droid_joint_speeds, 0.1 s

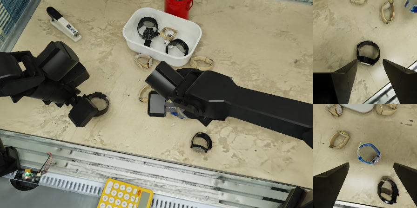R joints 8 98 69 -45 21 52, 221 -76 93, 43 7 -90, 14 -99 -1, 86. L joints 10 65 38 -37 -4 -7, 192 197 94, 36 -25 -90, -59 -81 -1, 50. Camera -102 -64 710, 45 9 -89, 19 -98 0

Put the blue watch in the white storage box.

[0.00, 0.00, 0.00, 0.00, 0.00, 0.00, 0.00, -0.03, -0.08, -0.06, 0.03, -0.05, -0.10, 0.41]
